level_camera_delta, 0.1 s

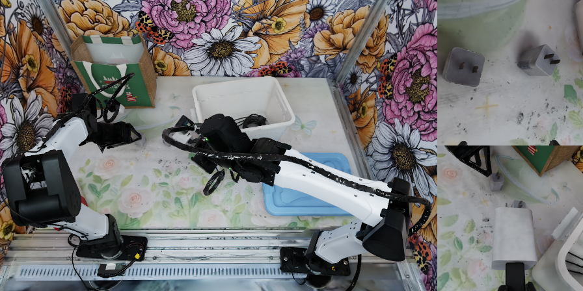R -47 581 389, -56 58 59, 55 -27 79, 12. L -277 729 509, 46 79 40, 88 -47 -9, 55. Camera 844, 2 83 55, 100 -2 0

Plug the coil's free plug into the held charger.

R510476484486494516488 L488494516509506520501
